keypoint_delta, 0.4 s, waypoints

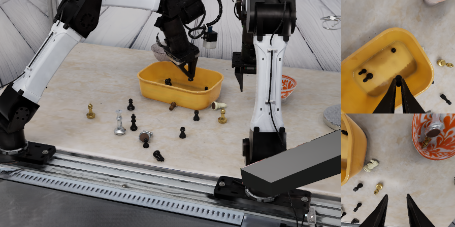R 215 635 1343, 2 99 12, 99 0 -13, 40. L 55 641 1446, 31 94 14, 46 -1 -89, 9. Camera 731, 0 47 88, 100 0 0

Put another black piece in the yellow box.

R427538475501502480493502490 L479540577495498533496497513
